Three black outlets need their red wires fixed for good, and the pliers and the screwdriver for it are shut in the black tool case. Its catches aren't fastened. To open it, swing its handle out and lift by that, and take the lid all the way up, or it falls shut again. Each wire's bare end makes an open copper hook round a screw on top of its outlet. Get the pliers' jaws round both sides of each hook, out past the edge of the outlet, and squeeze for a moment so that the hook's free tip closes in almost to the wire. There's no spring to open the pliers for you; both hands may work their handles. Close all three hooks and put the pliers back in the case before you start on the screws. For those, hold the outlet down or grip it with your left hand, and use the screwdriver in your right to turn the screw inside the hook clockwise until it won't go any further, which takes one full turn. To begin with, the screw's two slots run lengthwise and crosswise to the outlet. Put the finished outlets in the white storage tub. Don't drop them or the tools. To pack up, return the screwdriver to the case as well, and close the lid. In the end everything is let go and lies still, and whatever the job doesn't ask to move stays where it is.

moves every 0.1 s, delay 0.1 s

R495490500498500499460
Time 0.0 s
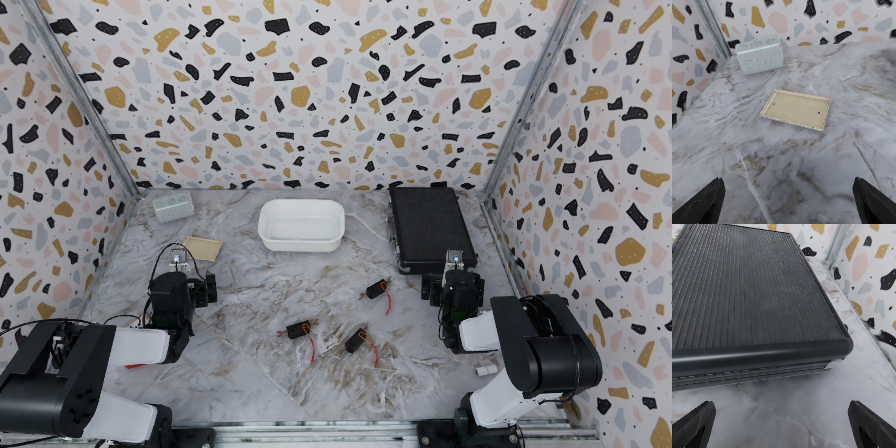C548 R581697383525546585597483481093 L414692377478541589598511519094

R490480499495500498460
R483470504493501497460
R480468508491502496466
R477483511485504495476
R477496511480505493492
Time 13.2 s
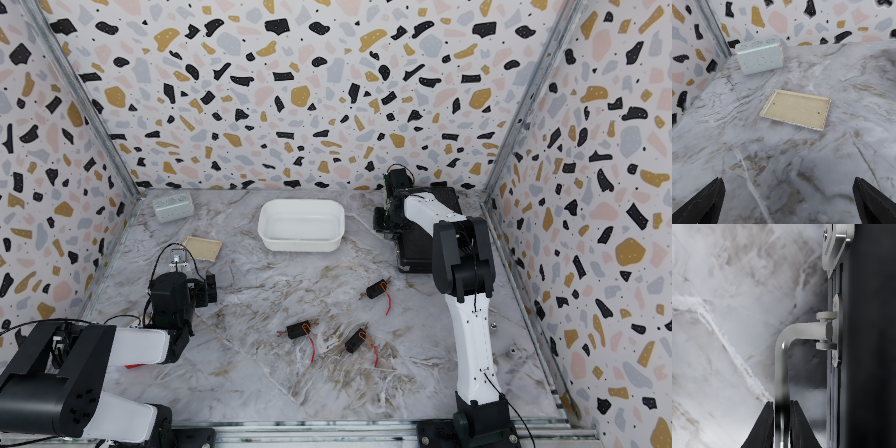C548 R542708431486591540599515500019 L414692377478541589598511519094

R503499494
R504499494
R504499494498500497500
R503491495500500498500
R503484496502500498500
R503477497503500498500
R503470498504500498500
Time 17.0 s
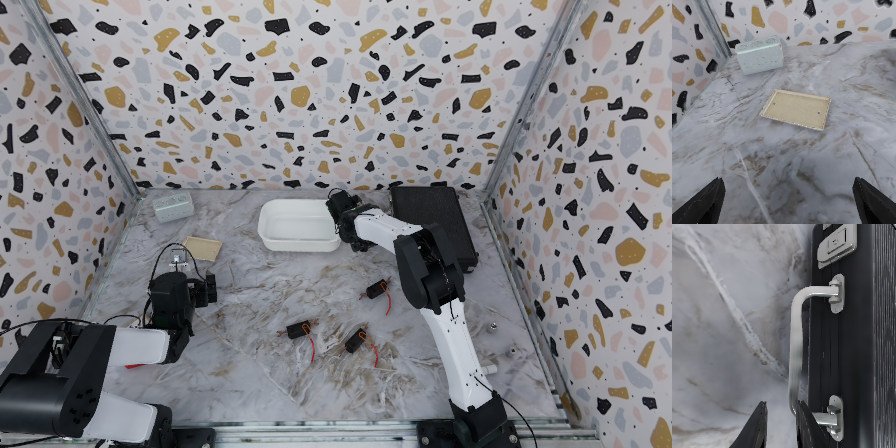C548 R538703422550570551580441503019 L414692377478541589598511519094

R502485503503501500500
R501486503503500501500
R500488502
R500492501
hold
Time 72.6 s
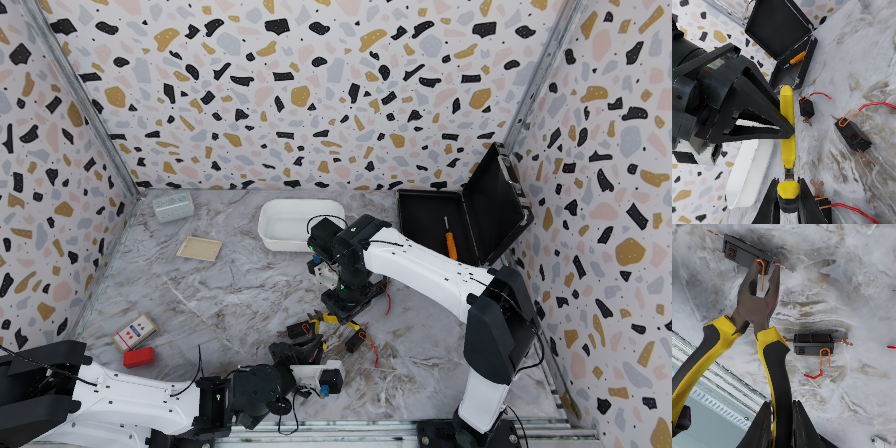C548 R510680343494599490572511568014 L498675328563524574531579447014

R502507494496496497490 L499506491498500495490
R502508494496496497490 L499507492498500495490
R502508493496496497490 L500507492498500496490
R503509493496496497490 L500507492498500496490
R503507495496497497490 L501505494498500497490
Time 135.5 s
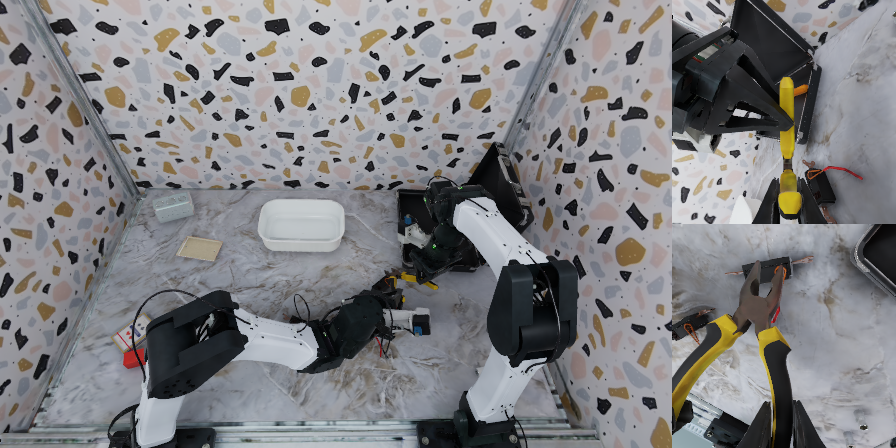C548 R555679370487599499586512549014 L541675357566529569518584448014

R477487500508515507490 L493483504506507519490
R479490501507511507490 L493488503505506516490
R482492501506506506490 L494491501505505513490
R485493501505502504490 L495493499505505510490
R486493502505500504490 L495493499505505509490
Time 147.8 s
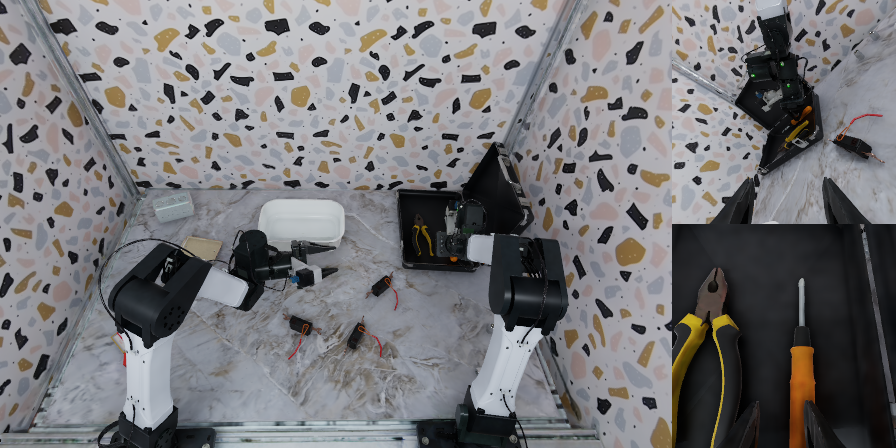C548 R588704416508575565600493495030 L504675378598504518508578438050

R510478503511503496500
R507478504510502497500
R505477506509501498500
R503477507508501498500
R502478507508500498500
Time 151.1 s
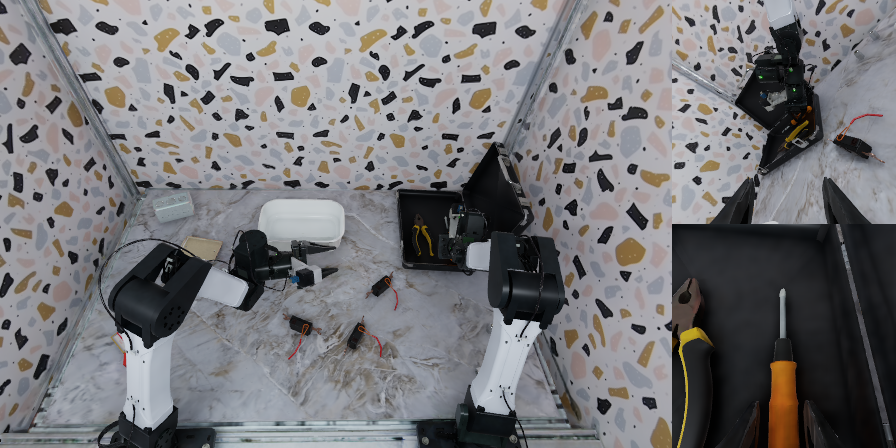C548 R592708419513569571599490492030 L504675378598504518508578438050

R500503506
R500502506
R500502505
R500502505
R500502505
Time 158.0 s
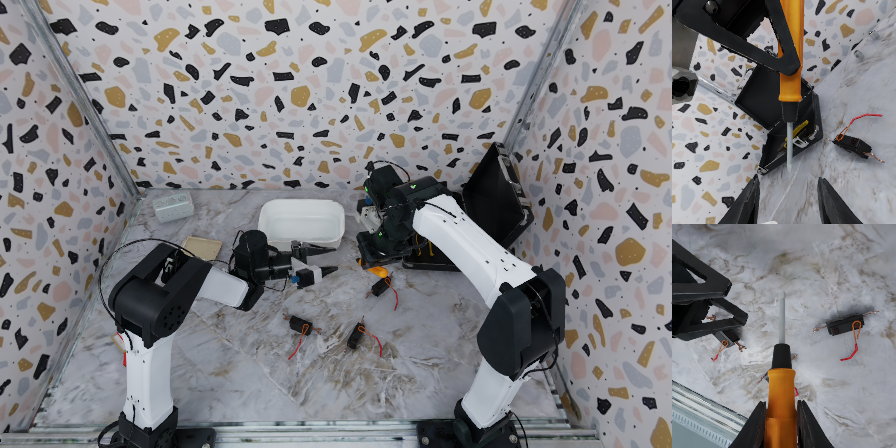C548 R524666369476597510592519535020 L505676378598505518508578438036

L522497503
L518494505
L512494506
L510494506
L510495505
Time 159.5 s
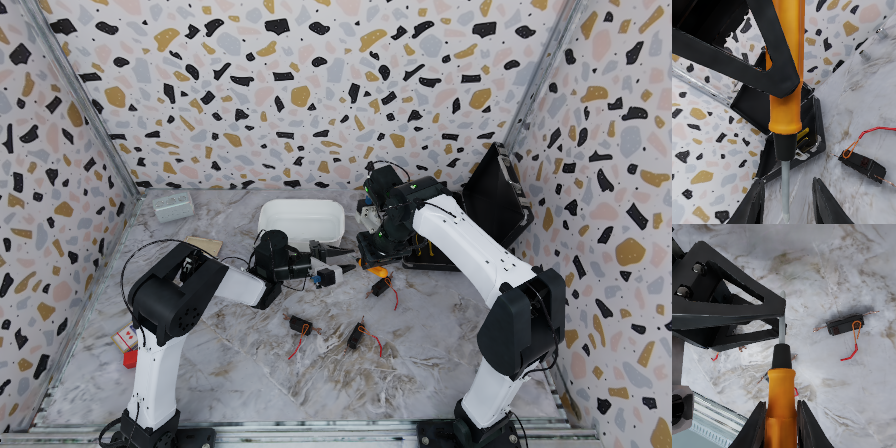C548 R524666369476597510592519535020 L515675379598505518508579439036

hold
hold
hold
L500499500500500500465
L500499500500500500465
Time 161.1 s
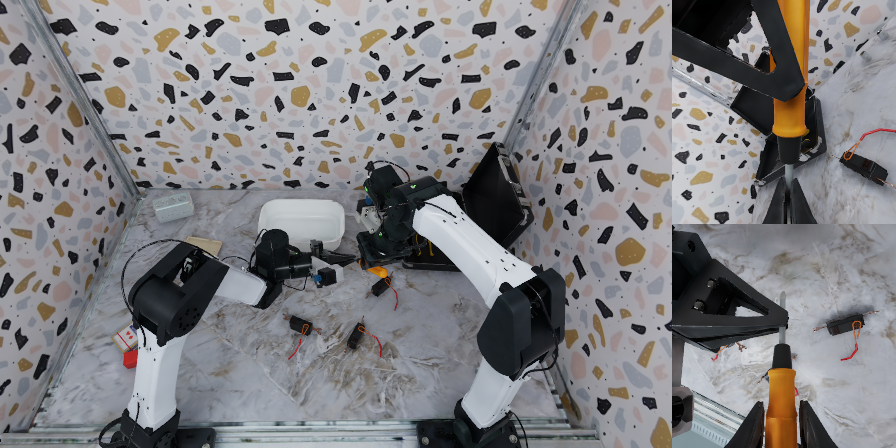C548 R524666370476596511592519535044 L515676379598506518507578437005

L500497500
R501500498 L500496500
R501500498 L500496500
R501500498 L500496500
R501500498 L500496500
R499498505506499500500 L500496500
R498497511513497500500 L500496500
R497495513519496501500 L500497500
R496493512523494501500 L500498500
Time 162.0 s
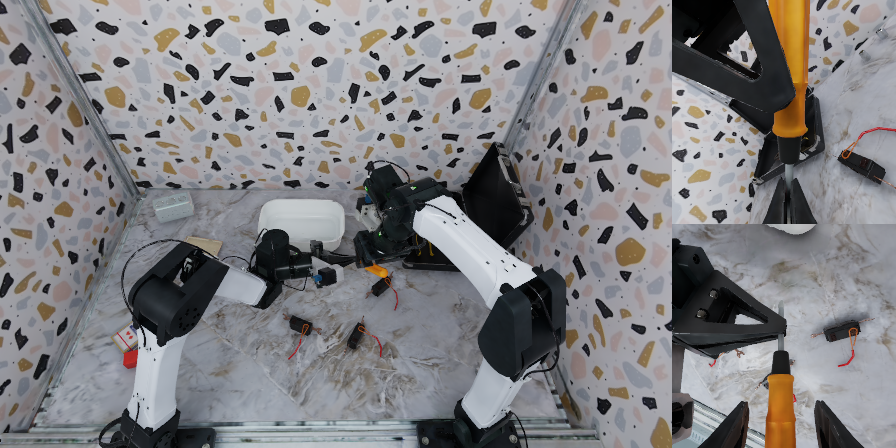C548 R524667371476596517591516537045 L515676379598506519507578438005

R495489511526493502500
R495488512528492502500
R495489512528492501500
R495489512528491501500
R494489512528491502500
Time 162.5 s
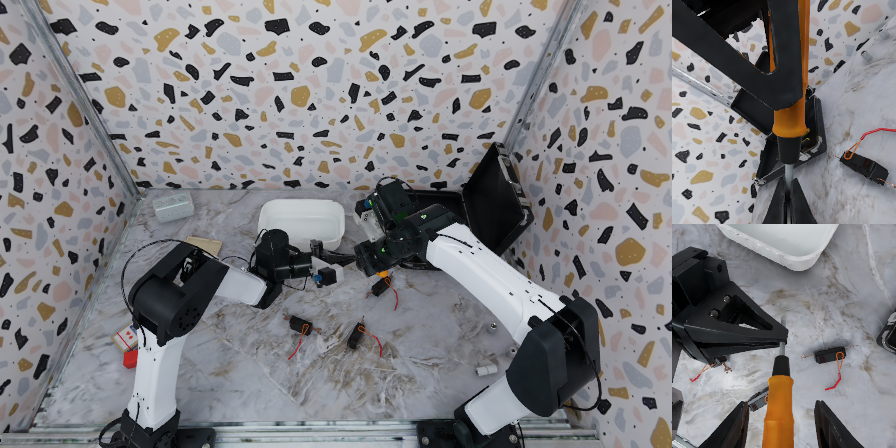C548 R524665372473588540587505549045 L515675379598505519508578438005

R495488511529492502500
R494486510529492502500
R493484510530492502500
R494484509529492502500
R495486508528492502500
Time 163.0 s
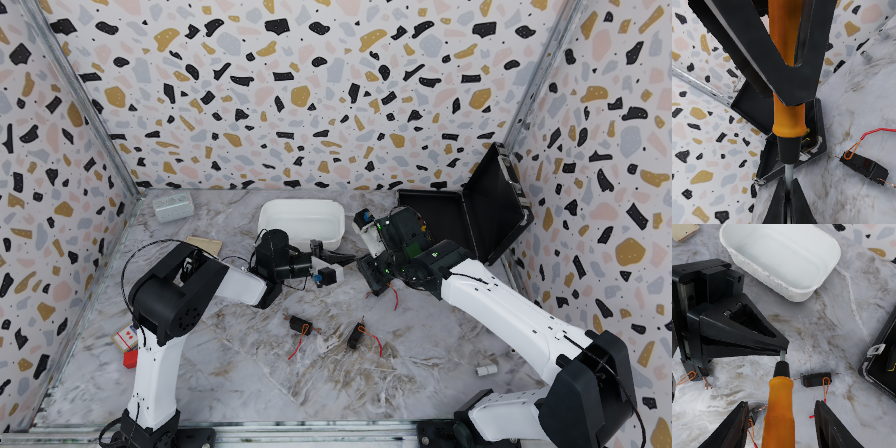C548 R523664371467574559581490557045 L515675379598505519508578438005

R496489506524493502500
R496490505520494502500
R496490505515496502500
R496491504511498502500
R497494502508498502500
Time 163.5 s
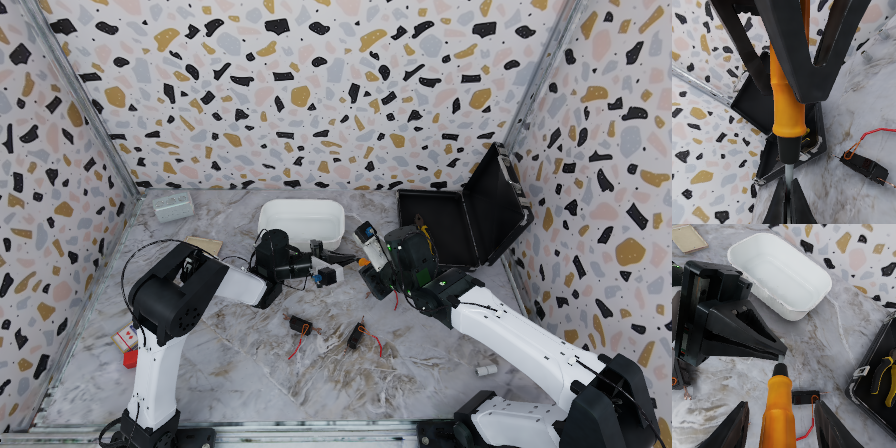C548 R523664371463563569578480560045 L515675379598505519508578438005

R499498499506499501500
R500501498504499501500
R499499499504499501500
R498497500504499502500
R498495501504499502500
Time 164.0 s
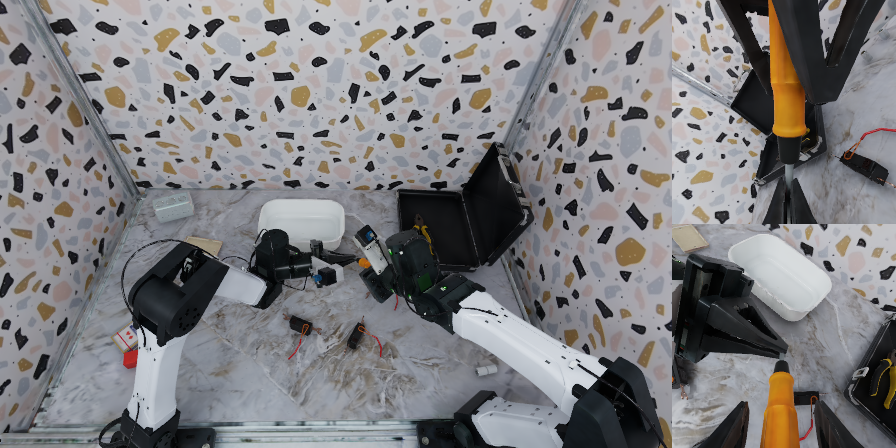C548 R524666370463562569577479560045 L515675379598505519508578438005

R498495501504500502500
R498495501504500502500
R498495501504500502500
R498496501504500502500
R499497502
R499498501
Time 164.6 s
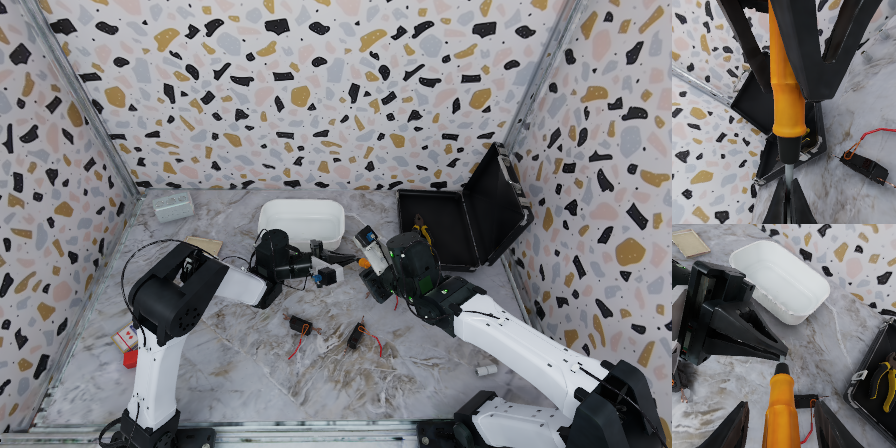C548 R523665370462559571577478560045 L515675379598505519508578438005

hold
hold
hold
hold
hold
R501503499499500499460
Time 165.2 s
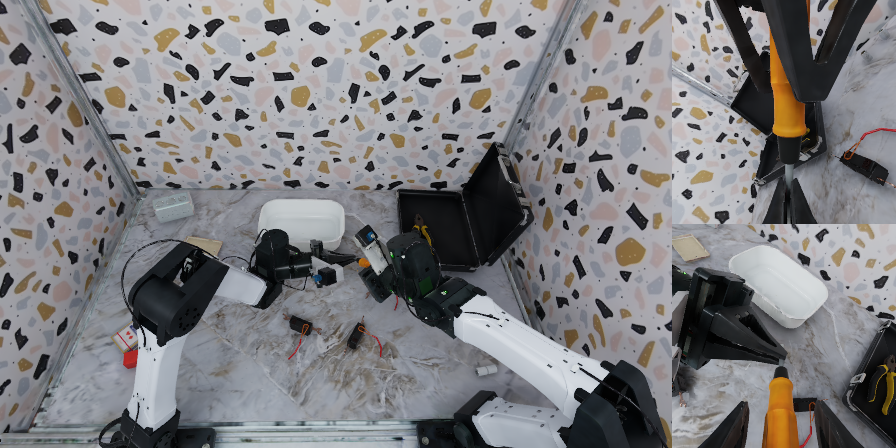C548 R523664370462558572577478559045 L515675379598505519508578438005

R502505498499500499460
R501505497499500500476
R502506498499500499481 L501499498
R502505499499500499481
R502505499499500499481
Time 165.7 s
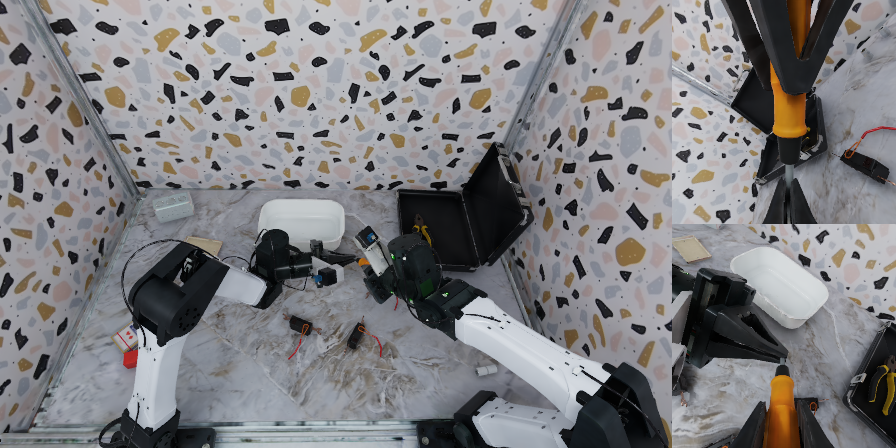C548 R523664370461558572577478560020 L515675380598505519508579439004

R502505499
R501505499
R501505499
R501505499
R501505500
R501505500
R501505499
R501504499
R501504499
R501504500
R501504499
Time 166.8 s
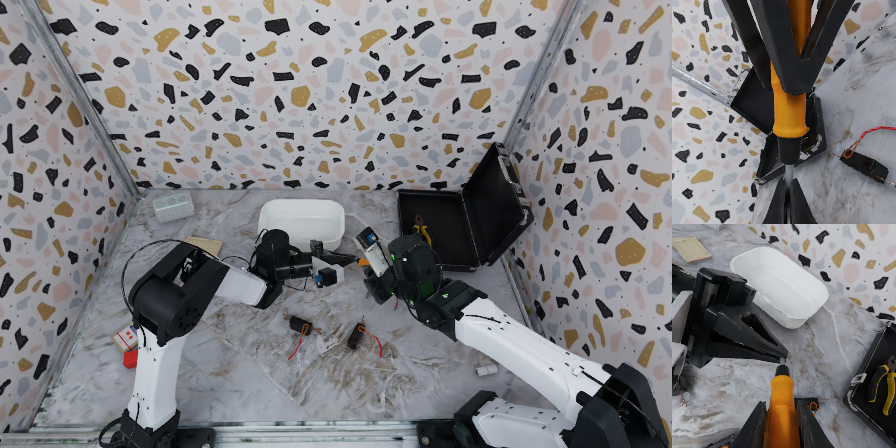C548 R523664370461558572577478560020 L515676379598506519507578438004

R501503499
R500504499
R501503499
R501503499
R501503500
R500503499
R500503499
R500503499
R501503500
R501503500
R501502499499500499514 L500498500
R500502499499500499507 L500498500
R500502499 L500498500
R499495501 L500499502504499500497
R499494501 L500498502505499500497
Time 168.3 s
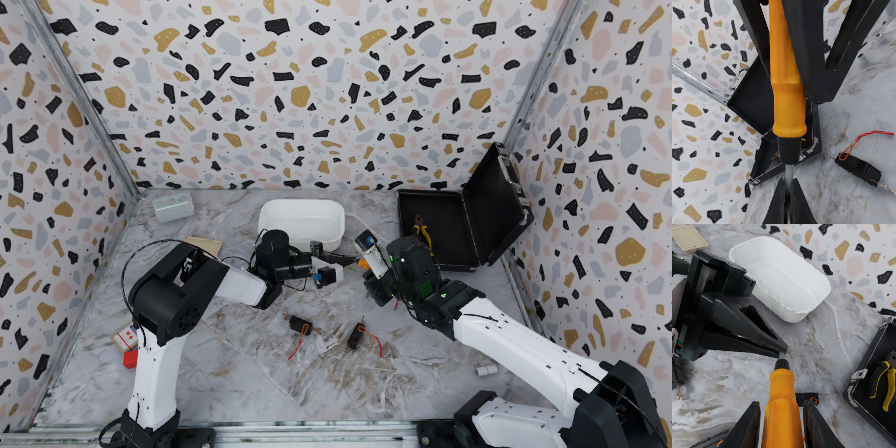C548 R524666369463560571576476560029 L515676379598506518508576435004

R499494501 L500498502504499500497
R499494501 L500498502504499500497
R498494501 L500498502504499500497
R498495501 L500498502504499500497
R499494501 L500498502504500500497
R499494502
R499494502
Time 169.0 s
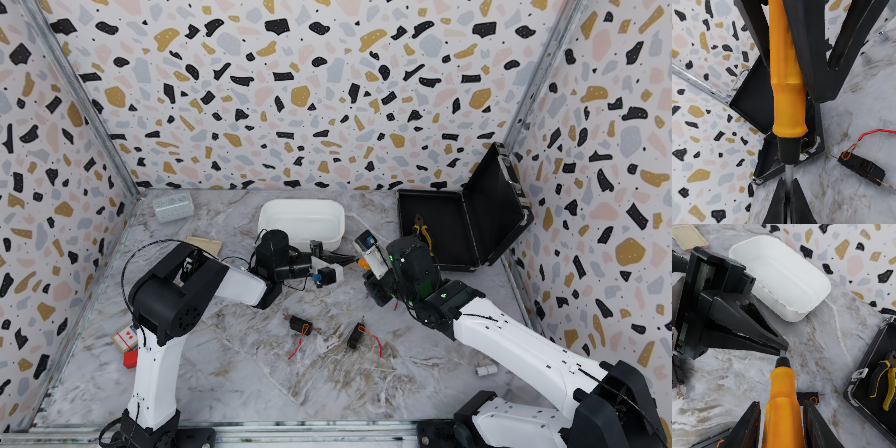C548 R524667369463560571576477560029 L515675379598505519508577437005

R498494502
R498494502
R498494501
R499495501
R499496501 L501502499
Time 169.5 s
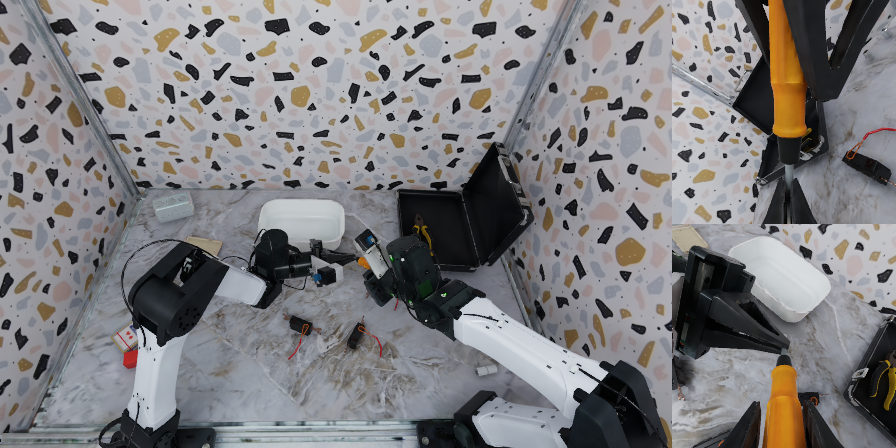C548 R524666369463560571577477560028 L515675380598504519509579439005

R499496501 L501503498
R499497501 L501504498
R499497501 L501504498
R499497501 L501504498
R499497501 L501504498
R500497501 L501504498
R500497501 L501504498
R499498501 L501503498
R499498501 L500504499
R499498501 L500504498
R499498501 L500504498
R499498501 L500504499
R499496502 L500503499
R498495503 L500503499
R498495503 L500503499
R498497502 L500503499
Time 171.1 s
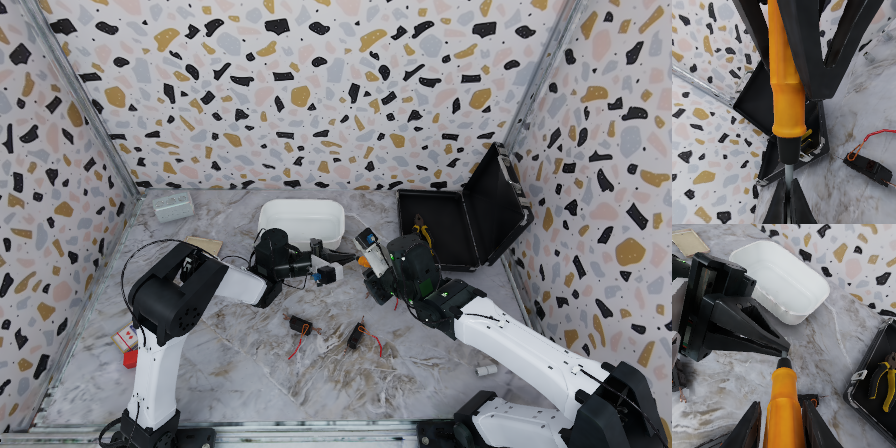C548 R523664370461559571577478560028 L515674380598504518508578438005

R500502501 L500503500
R501504501 L500503501
R502504501 L500503501
R502504501 L500502501
R501504501
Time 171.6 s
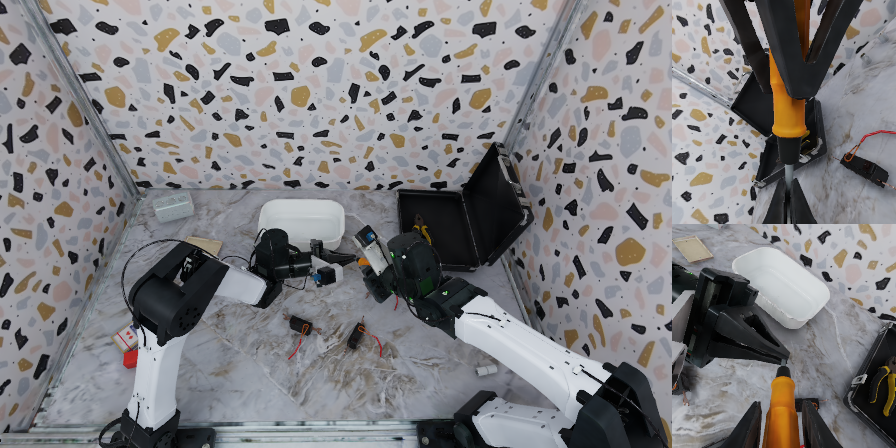C548 R523663370461558571577478560027 L515675379598504517507578438005

R501504501
R502504501
R502503501
R501502500 L500499502
L500499501
L499498501
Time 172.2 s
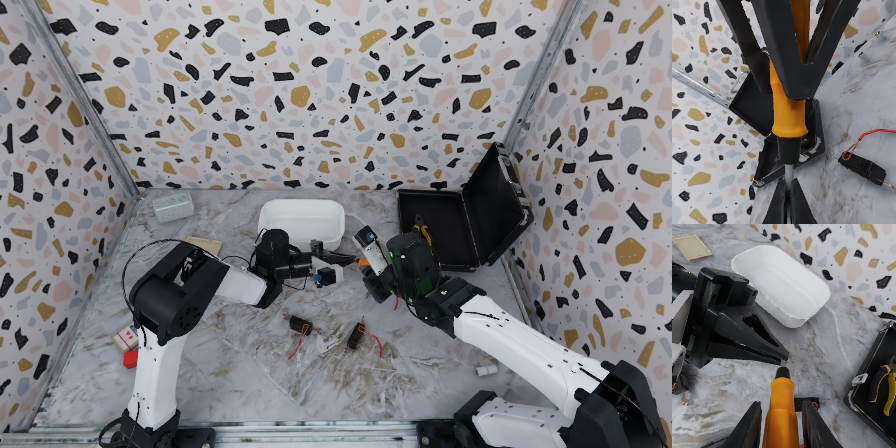C548 R523664370461559571577478560027 L515675379598505518507578438005

L499498501
hold
hold
R501501499
R501502499
R501502499
R501502499
R500502499
R500502499
R500502499
R501502499
R501502499
R500502499
R500502498
R500502499
R501502499
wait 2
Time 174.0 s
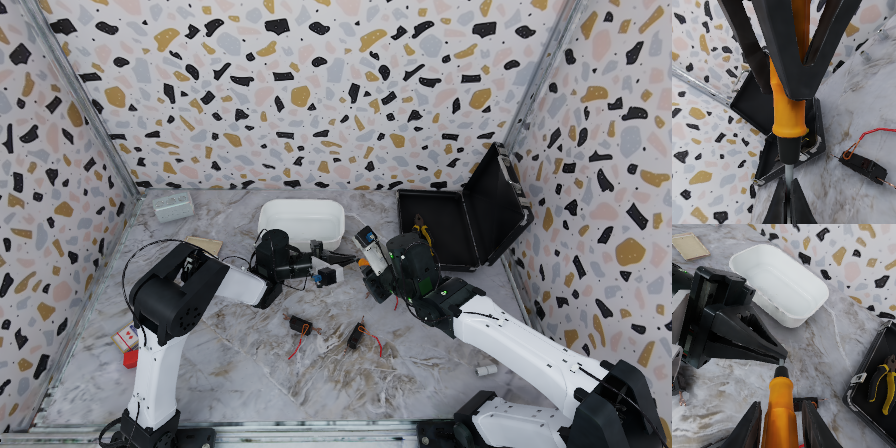C548 R523665370462559571577478560027 L515675379598505518508578438005

hold
hold
R500500499500500500473
R500500499500500500473
R500500500500500500481 L502498498
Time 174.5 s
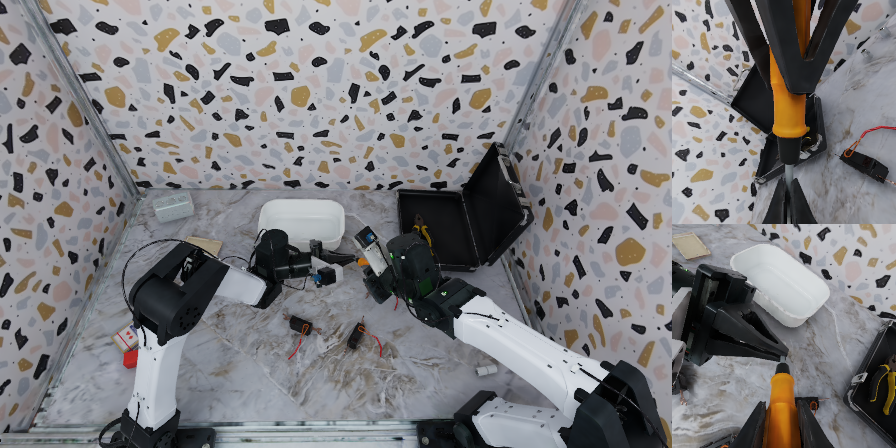C548 R523665370461559571577478560020 L515676380598505519508578438005

R501500500500500500481 L502499498
R501500500500500500481 L501499498
L501499499
L501499499
L501499499
L501499499
L501499499
L501499499
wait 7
L501499499500500500539
L501499499500500500539
L500500501500499500525
R499498501 L497502507499496501500
R499498501 L496503509499495501500
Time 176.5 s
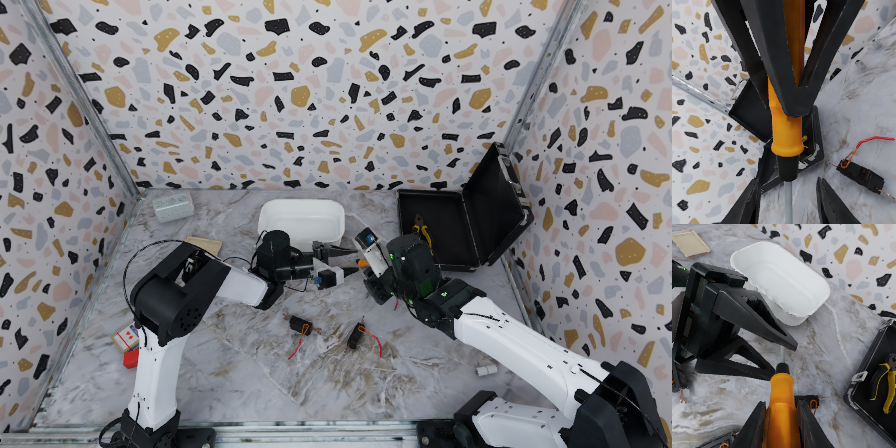C548 R523665369462559571577477560020 L516674377599504515506578438042

R499498501 L496503509499496501500
R499498501 L497503507499496501500
R499498501 L498503505499497501500
R499498501 L486503501
R499498501 L473503496498499502500
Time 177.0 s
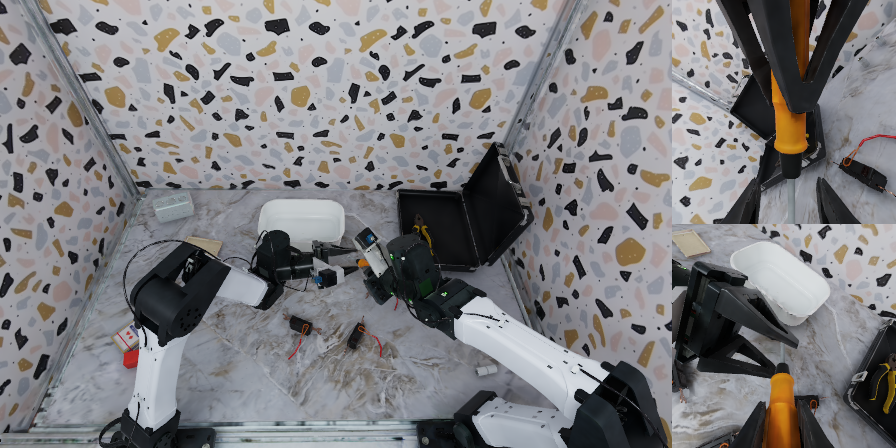C548 R523665369462559571577477560020 L516675378599504517507578438042

R499498501 L464505491494501504500
R499498501 L462505487492504505500
R500499493499496494490 L468508482488507507500
R502500485499492487490 L472515477485510510500
R503501478498488482490 L475520475481511512500
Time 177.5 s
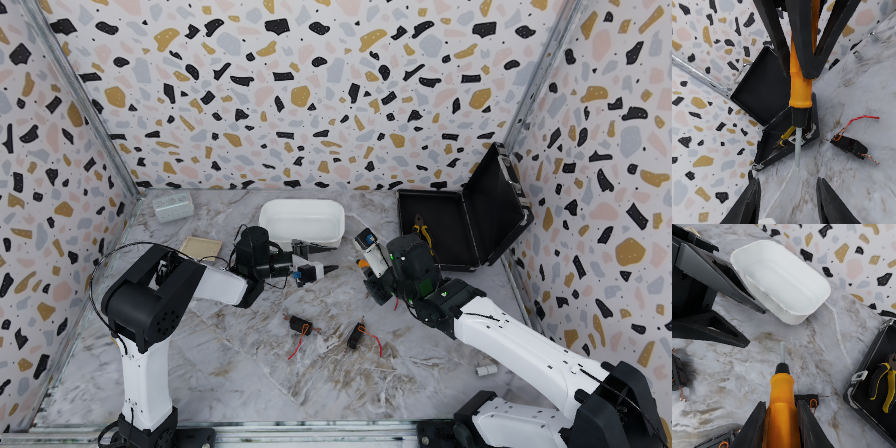C548 R523666368462561569574475562020 L503674378598511517504573432042

R504500474499485479490 L476524473479512512500
R506500473499484478490 L477525473478511512500
R508501473498484477490 L478523474479511511500
R508502473498483477490 L480518475480511510500
R509503472497483477490 L480514475481511509500
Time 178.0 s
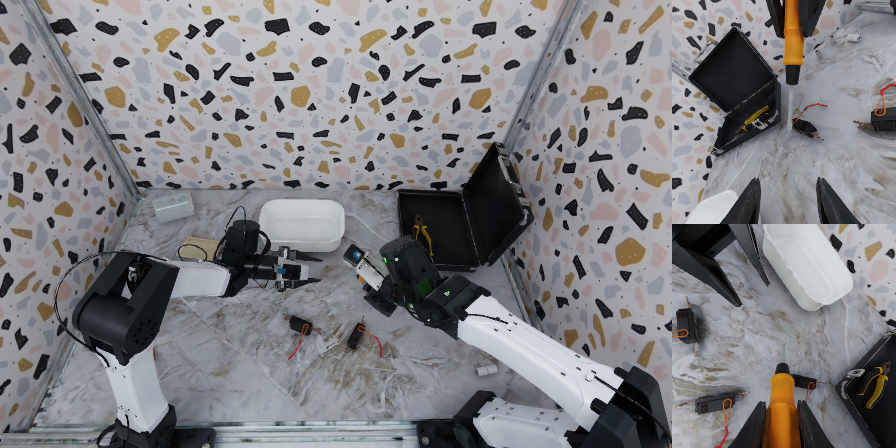C548 R522666360465571561553462576020 L494680373596528505489554417042

R510504471497482477490 L480512474481511508500
R510504471497481477490 L480512473481511508500
R511503472497481478490 L480511472481510507500
R511503472497480478490 L480513471480510507500
R511504473496480479490 L478516469478510507500
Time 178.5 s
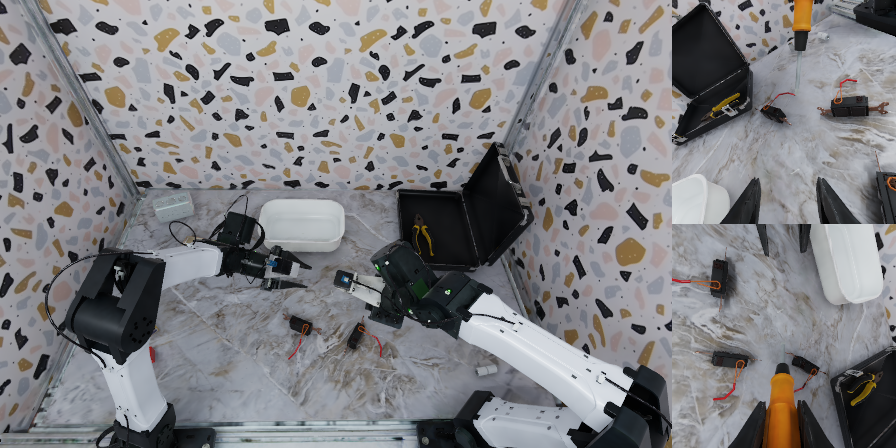C548 R523666350471581551524455586020 L487682369592540493476539411042

R511505472496479479490 L478519469476510507500
R511506472495479479490 L477521468474510508500
R511507472494478479490 L477521468473510508500
R511507472494478480490 L479523468474509509500
R511507472493477481490 L481525467475508509500
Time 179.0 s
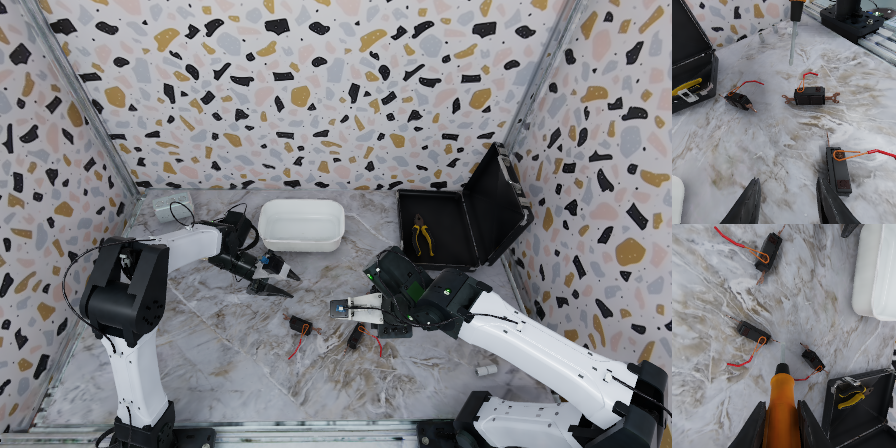C548 R523667341476588541492456589020 L480687365585546476465516408042

R511506471493477481490 L488532469479506507500
R511506471492476482490 L496536473483505504500
R512506470492476482490 L499528480487503502500
R512506469491476483490 L499519482490502501500
R512506468490475484490 L499511486492501499500
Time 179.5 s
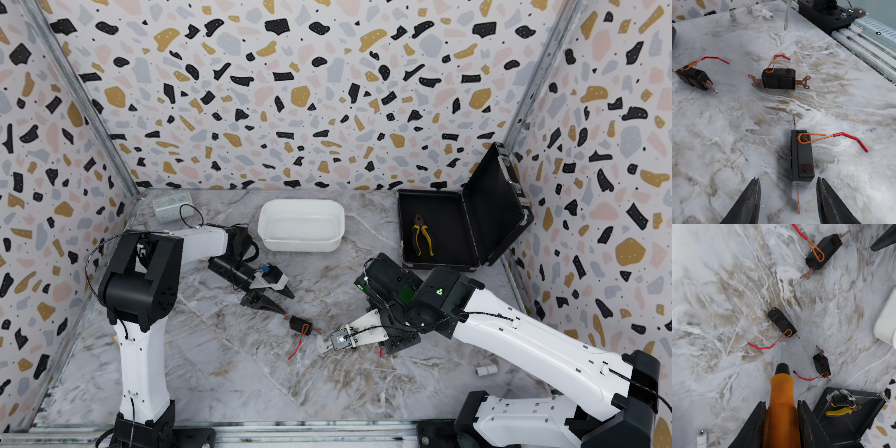C548 R524669333483594531460465585020 L477696360580549466460502408042

R512505468489475484490 L500508487493501499500
R512505467488474485490 L500507488493501499500
R512505466488474486490 L499506488493501499500
R512505467487476487490 L500505489493501499500
R513504469488478488490 L500503491493500499500
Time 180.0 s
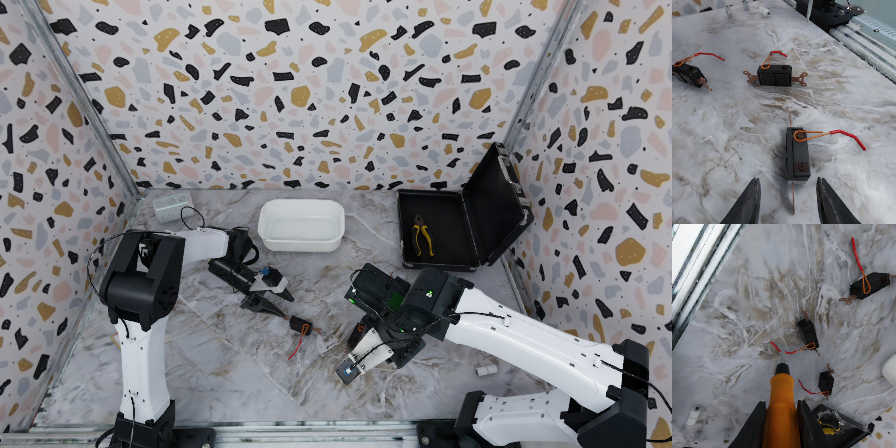C548 R524670324489598519433479571020 L477698359580548464459500409042

R512503473489481489490 L501500493495500499500
R512502479491486491490 L501498496497500498500
R511501481492489492490 L502497499
R511501481492489492490 L501498500
R511501480491489492490
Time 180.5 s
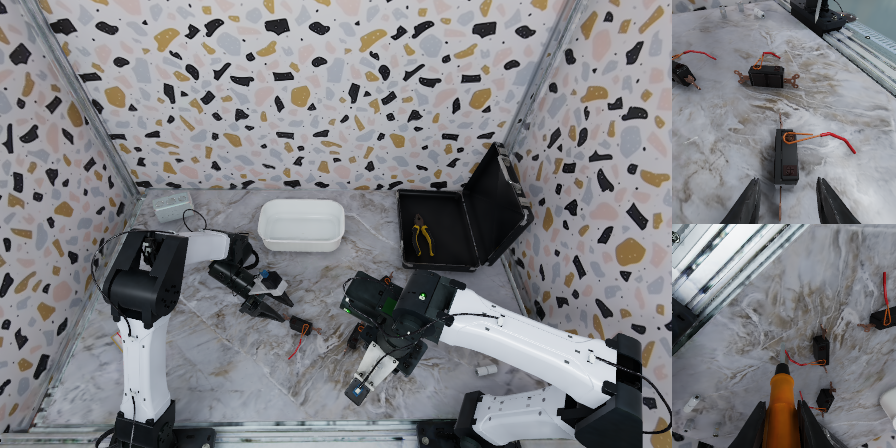C548 R524671318492599512421487560020 L477699357580546462459496409042

R511501480491489492490
R512502480491489492490
R511501482492491492490
R511501485493494493490
R511500488494496494490
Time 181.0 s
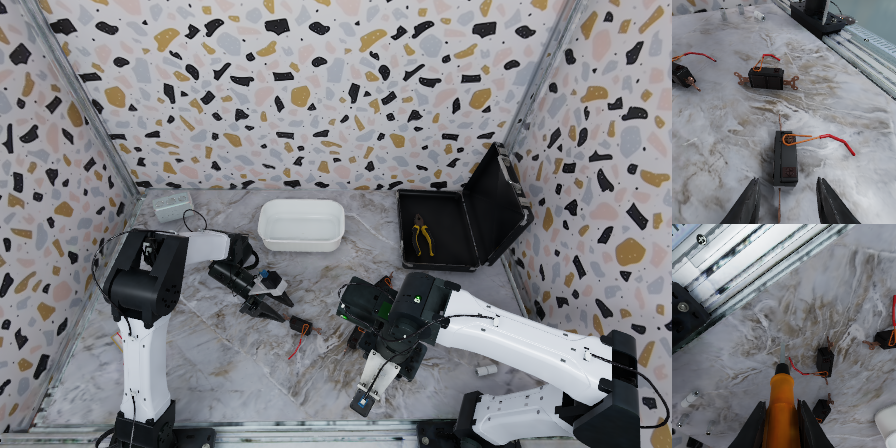C548 R525671315495600507415492552020 L477699357580545462459496409042

R511500489494497494490
R511500489494497494490
R511500489495498495490
R510500491495498495490
R508500493497499496490
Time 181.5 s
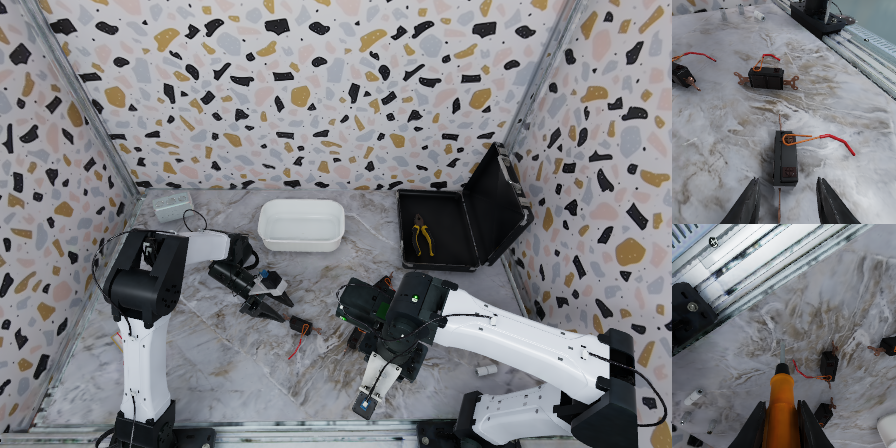C548 R526672314497600504414496551020 L477698357580545462459496409042

R505500495498499498490
R503500498
hold
hold
hold
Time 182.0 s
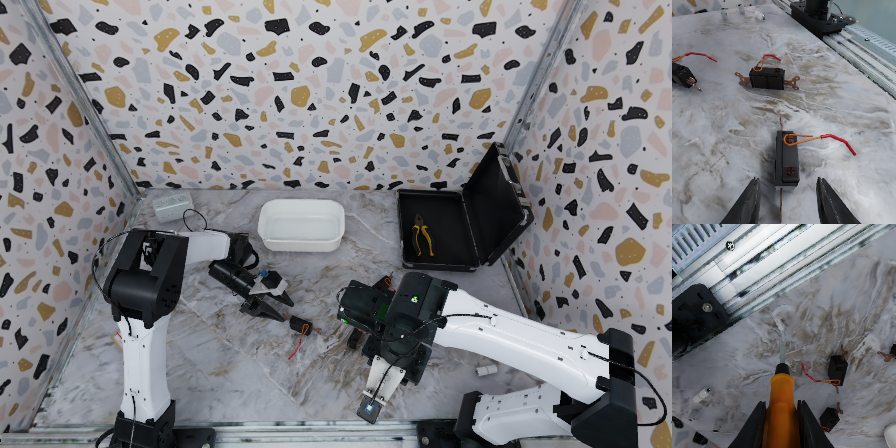C548 R527672312500600502413499550020 L477698357581546462459497409042

hold
L505505498
L509511496
L509511496
L509514495499501501500
L507514496
L506514496
L504511497
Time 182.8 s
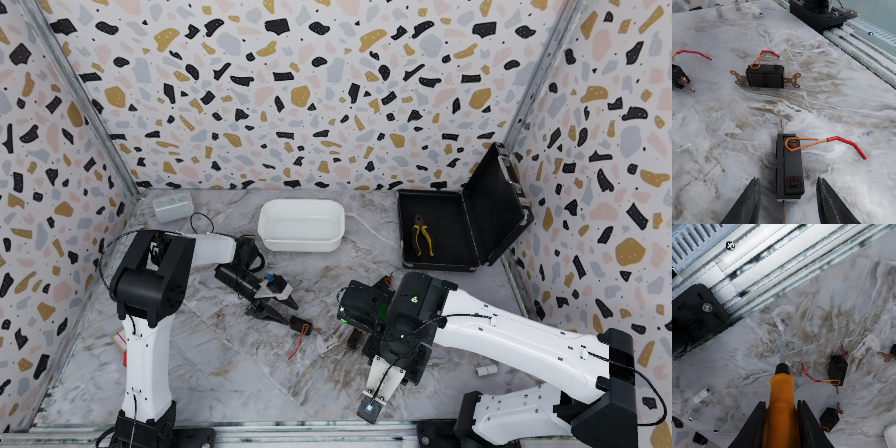C548 R527672312500600502413499550020 L480702356580546461457498410042

L503510497
L502511497
L502512496
L502513495
L502511495
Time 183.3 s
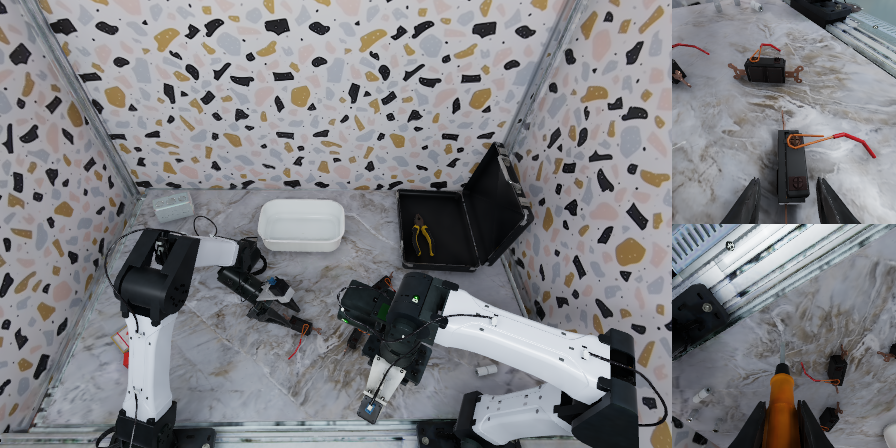C548 R527671312499600502413498550020 L481705356580547462458498409042

L502508496
L502505496
L502504496
L501504496
L501504495
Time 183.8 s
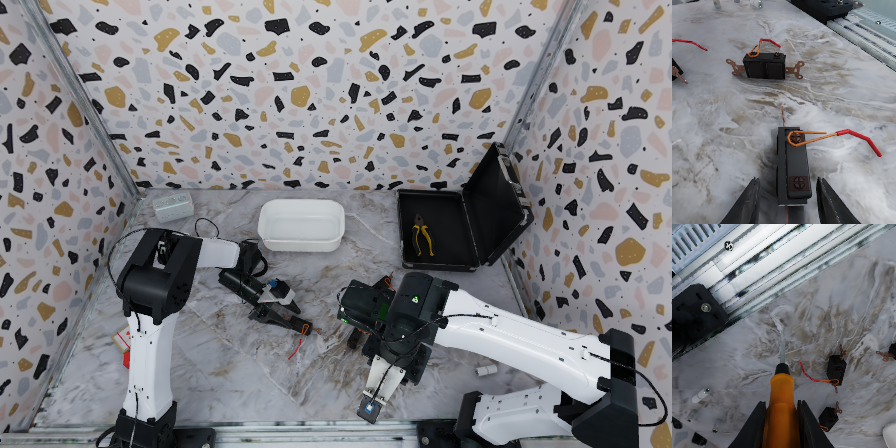C548 R527671312499600502413498550020 L481707356580547462458498409042

L501503496
L501501498
hold
hold
hold
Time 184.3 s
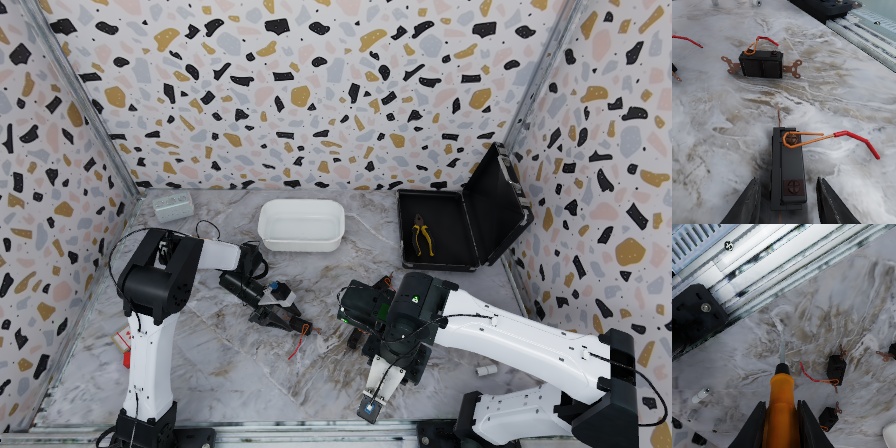C548 R527671312499600502413498550020 L481708355580547461458496409042

L500500500500500499460
L500500500500501499460
L500500500500501500479
L499500500500501500478
L499500500500501500478
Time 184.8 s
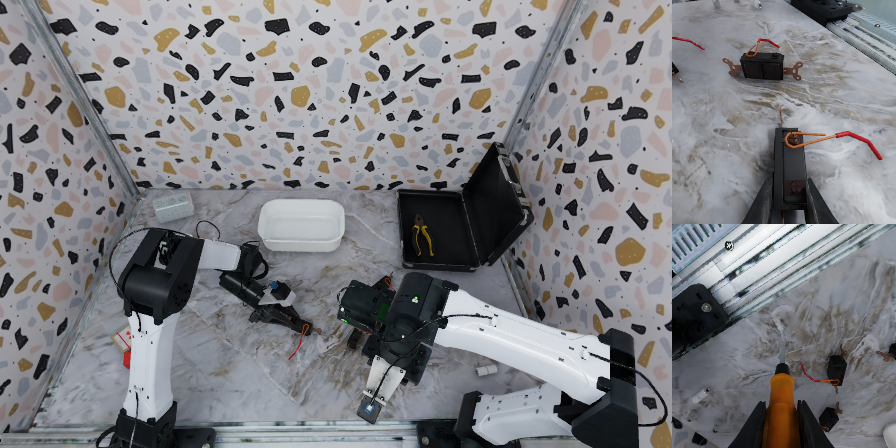C548 R527672312499600502413498550020 L481707355580546461458496409023

hold
hold
hold
hold
hold
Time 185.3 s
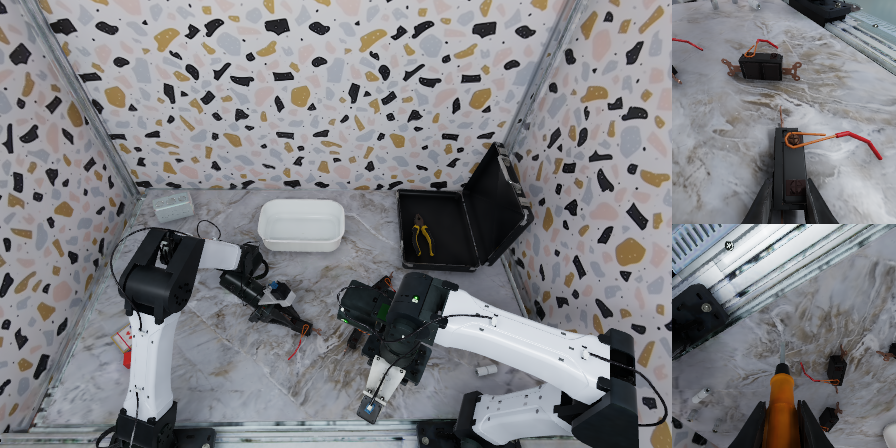C548 R527672312499600502413498550020 L481707355580545460457497410023

L499494500
L499488500
L506482489500498501490
L514476479502497500490
L514476481503497500490
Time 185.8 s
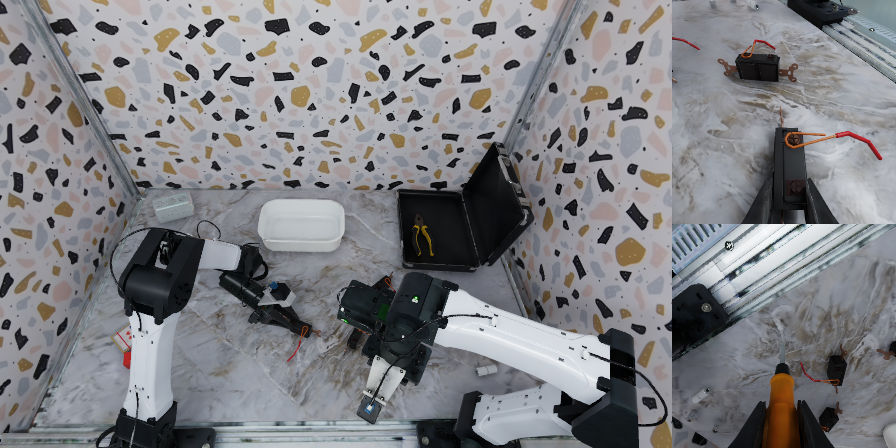C548 R527672312499600502413498550020 L481707351579545459458492410023

L519477482505496498490
L521484484505494497490
R486501506 L521489479504493497490
R473502513 L523487482505493496490
R466503517 L522485492506493495490
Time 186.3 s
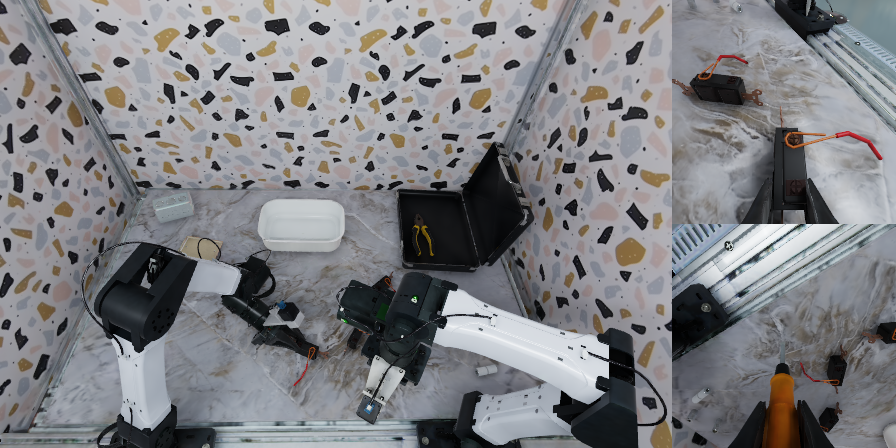C548 R526672313501600501413500550020 L487704337579547460460490409023

R459503521 L522486494507493495490
R458502521 L522487493507493495490
R464501518 L519488494506494495490
R467502517 L518489498507494495490
R472502514 L516491504508494495490
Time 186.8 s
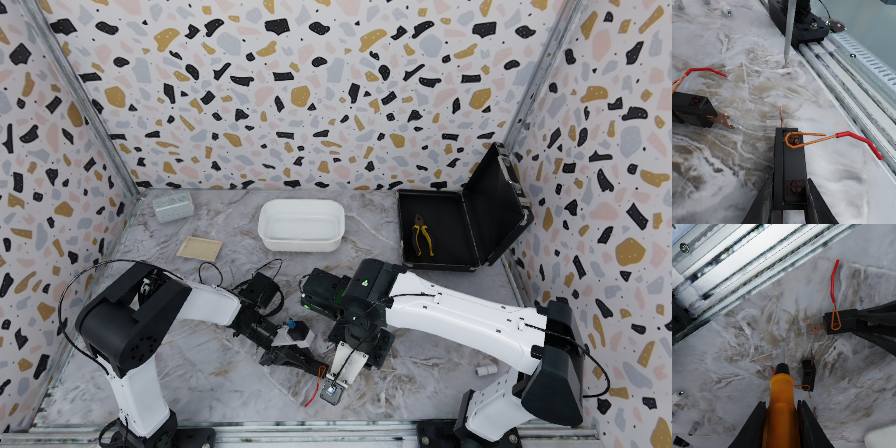C548 R512674320500600501413500550020 L492704328580547463464488407023

R473502514 L514492504508494495490
R478502512 L513491504508495495490
R483505509 L512492506509496495490
R487506507 L512492508509497494490
R488507507 L511493508509497494490
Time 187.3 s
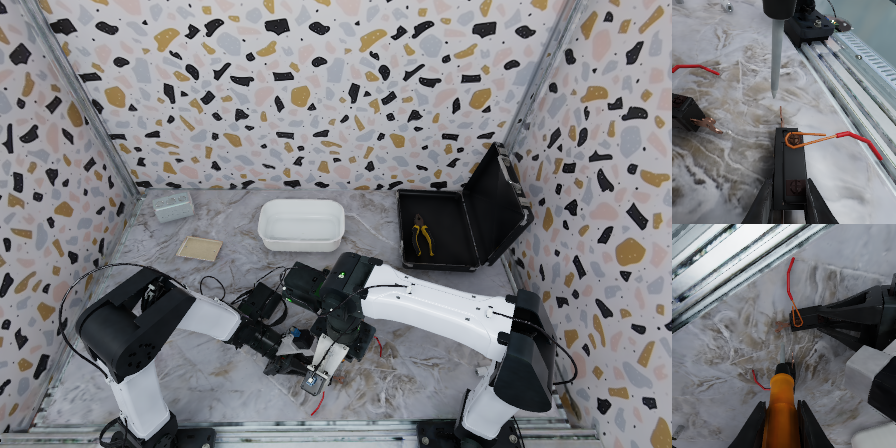C548 R505676323500600502413499550020 L494707326581547466467488406023

R489507506 L509494508508497495490
R491505504 L507497507507498496490
R493503503 L507499508507498496490
R494503501 L506502507506498496490
R495504501 L505500506506498496490
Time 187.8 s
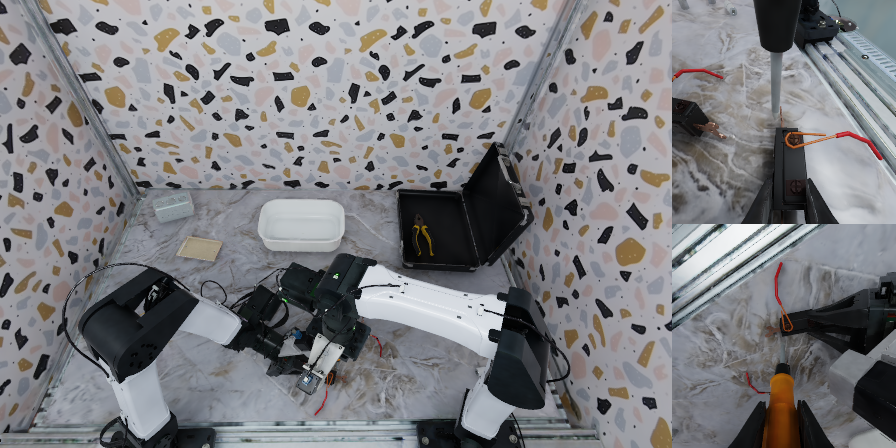C548 R503677324499600502413498550020 L496707326583546468468492406023

R496504500 L504500506505498498490
R496504500 L503500505505498499490
R497504500 L503500505505498499490
R497504500 L503500505505498499490
R497504500 L503500505505498499490
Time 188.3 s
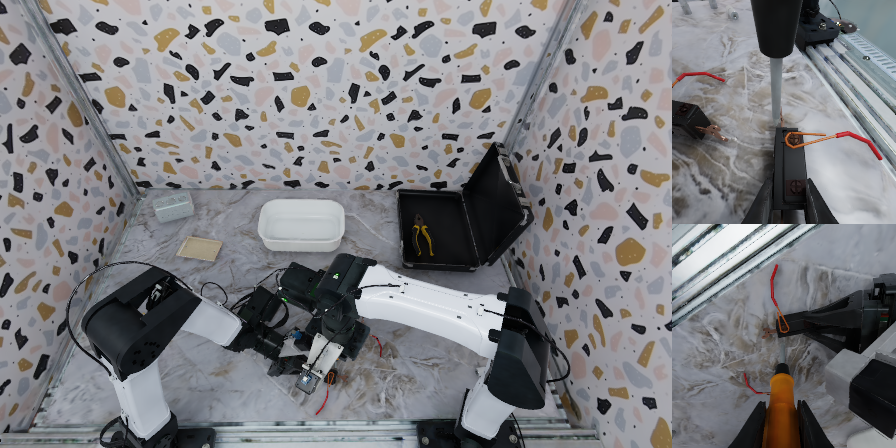C548 R503677324498600502413497550020 L496707326583545468468493406023

R498504500 L503500505504498499490
R498502500 L502500505503499500490
L501500504
L500500503
L500500503
